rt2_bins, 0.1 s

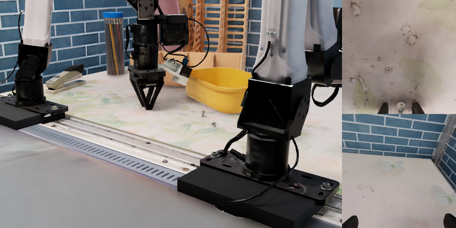R 367 -331 123, 98 -11 -19, -8 -99 15, 94. L 201 117 13, 1 0 -100, -50 -87 0, 23. Camera -539 -562 296, 74 60 -30, 63 -78 0

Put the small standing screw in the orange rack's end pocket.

0 128 128 128 128 128 128 0 128 128 128 127 127 128 198
